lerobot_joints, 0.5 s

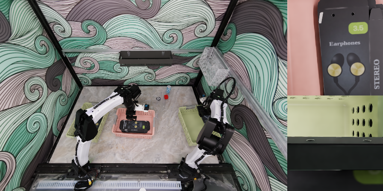R joints -30 99 81 -53 0 -37, 339 -497 137, 30 -16 -94, 11 -97 20, 71. L joints -39 121 116 -75 10 53, 322 -3 151, 2 -24 -97, -100 6 -4, 89. Camera -133 -66 883, 65 1 -76, 0 -100 -1
{"right_j1.pos": -29.5, "right_j2.pos": 98.5, "right_j3.pos": 80.8, "right_j4.pos": -53.1, "right_j5.pos": 0.1, "right_j6.pos": -37.3, "right_grip.pos": 76, "left_j1.pos": -39.2, "left_j2.pos": 120.7, "left_j3.pos": 115.6, "left_j4.pos": -75.2, "left_j5.pos": 10.1, "left_j6.pos": 52.7, "left_grip.pos": 95}

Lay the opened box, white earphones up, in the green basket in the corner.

{"right_j1.pos": -29.6, "right_j2.pos": 100.2, "right_j3.pos": 82.3, "right_j4.pos": -55.7, "right_j5.pos": -0.1, "right_j6.pos": -37.7, "right_grip.pos": 71, "left_j1.pos": -39.3, "left_j2.pos": 122.0, "left_j3.pos": 117.0, "left_j4.pos": -78.9, "left_j5.pos": 10.2, "left_j6.pos": 53.0, "left_grip.pos": 96}
